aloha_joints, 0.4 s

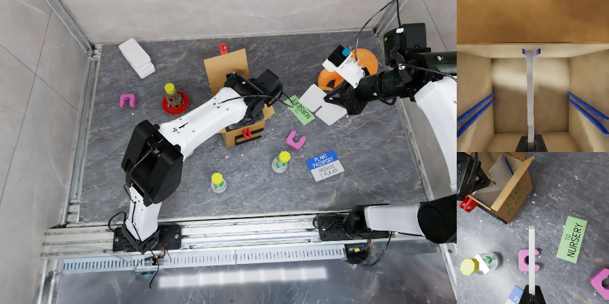R joints 0 83 80 -66 -31 -41, 315 -217 238, 30 52 -80, 75 -65 -15, 4. L joints -47 120 100 -60 -18 -61, 341 10 109, 34 7 -94, 27 -96 3, 3. Camera -21 53 804, 34 0 -94, -5 -100 -2
[-0.827, 2.090, 1.743, -1.042, -0.308, -1.072, 0.04, 0.003, 1.454, 1.388, -1.153, -0.548, -0.715, 0.04]

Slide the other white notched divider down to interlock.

[-0.827, 2.131, 1.741, -1.027, -0.312, -1.071, 0.00, 0.003, 1.454, 1.388, -1.153, -0.548, -0.715, 0.00]
